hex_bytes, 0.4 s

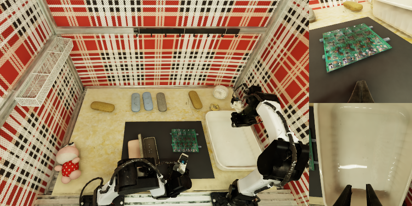R 430 720 452, -2 99 16, 99 0 11, 20. L 158 871 316, 39 34 86, 90 4 -43, 1. Camera 895, 1 77 64, 100 -1 0

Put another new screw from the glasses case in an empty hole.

800800800800800800C8880280780180A8067F6FFF
